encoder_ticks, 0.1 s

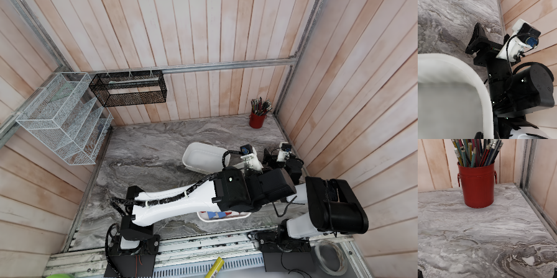R joints -7 87 14 63 -4 2, 371 -338 127, 98 -5 -18, -6 -100 -5, 95. L joints -83 118 129 -60 -36 -78, 161 -191 303, 64 -45 -62, -6 -83 55, 6. Camera -88 -21 805, 63 1 -78, -1 -100 -3
1967,3037,2205,2764,2003,2065,95,1101,3390,3513,1361,1636,1157,6

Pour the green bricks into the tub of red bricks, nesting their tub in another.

1967,3037,2205,2764,2003,2065,95,1100,3380,3518,1358,1638,1157,0
